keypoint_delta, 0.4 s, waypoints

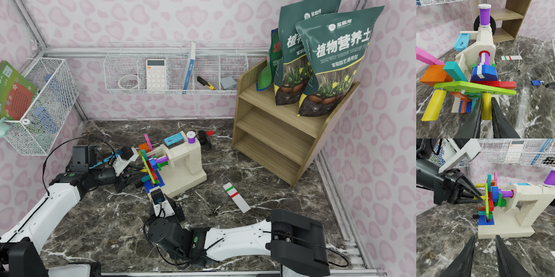R -161 698 332, -45 26 86, 89 0 46, 34. L -236 694 434, 76 49 43, 50 -1 -87, 13. Camera 879, -1 77 64, 100 1 0

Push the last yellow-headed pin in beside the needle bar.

R500500500504499502496499498 L506501505493500514506499491
